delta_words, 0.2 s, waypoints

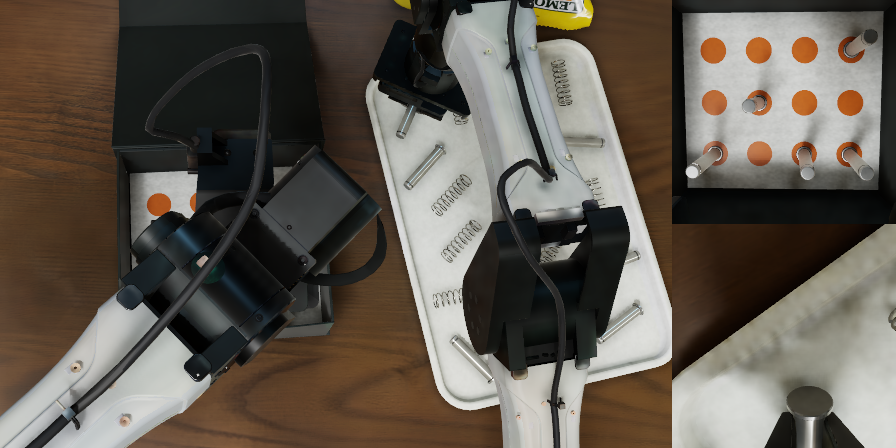R 175 853 351, 0 100 2, 92 1 -39, 10. L -9 693 148, -3 93 35, 100 1 6, 74. Camera 872, 10 96 24, 99 -11 0

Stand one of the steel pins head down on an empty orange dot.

R left 12 up 58 near 30 tipnear 1 cw 10 tipleft 12 close 10 L away 1 tipaway 0 close 1
